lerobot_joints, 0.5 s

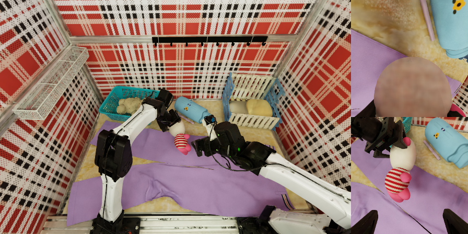R joints 42 73 60 -28 6 17, 294 -64 220, 63 43 -65, 44 -88 -17, 89. L joints -24 121 108 -54 15 -51, 443 62 135, 24 -40 -88, 35 -82 46, 61. Camera -50 55 797, 64 0 -77, -1 -100 0
{"right_j1.pos": 42.2, "right_j2.pos": 72.9, "right_j3.pos": 60.2, "right_j4.pos": -28.0, "right_j5.pos": 5.7, "right_j6.pos": 16.9, "right_grip.pos": 100, "left_j1.pos": -24.3, "left_j2.pos": 120.9, "left_j3.pos": 108.2, "left_j4.pos": -53.7, "left_j5.pos": 14.7, "left_j6.pos": -50.6, "left_grip.pos": 68}

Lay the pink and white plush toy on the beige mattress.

{"right_j1.pos": 41.9, "right_j2.pos": 72.9, "right_j3.pos": 60.2, "right_j4.pos": -28.2, "right_j5.pos": 5.7, "right_j6.pos": 16.8, "right_grip.pos": 100, "left_j1.pos": -26.5, "left_j2.pos": 120.9, "left_j3.pos": 108.2, "left_j4.pos": -48.8, "left_j5.pos": 12.1, "left_j6.pos": -65.5, "left_grip.pos": 22}
